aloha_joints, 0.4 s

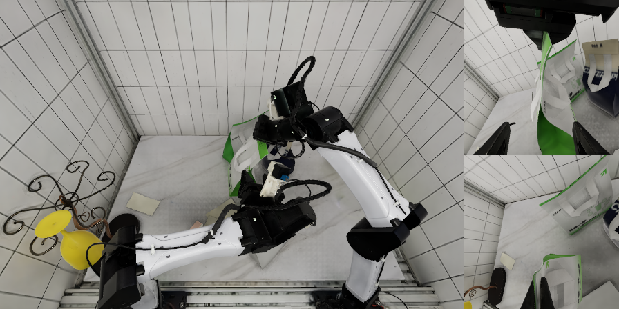R joints 33 112 135 -65 -2 39, 407 -19 359, 58 45 -68, 10 -87 -48, 2. L joints -71 97 82 -29 -78 -20, 280 -8 311, 98 16 -14, 9 -92 -39, 61. Camera -50 59 803, 64 0 -77, 0 -100 0
[-1.238, 1.690, 1.434, -0.499, -1.363, -0.340, 0.65, 0.576, 1.953, 2.350, -1.135, -0.043, 0.678, 0.03]

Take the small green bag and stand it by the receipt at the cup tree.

[-1.238, 1.690, 1.434, -0.499, -1.363, -0.340, 0.66, 0.588, 1.969, 2.335, -1.126, -0.021, 0.680, 0.00]
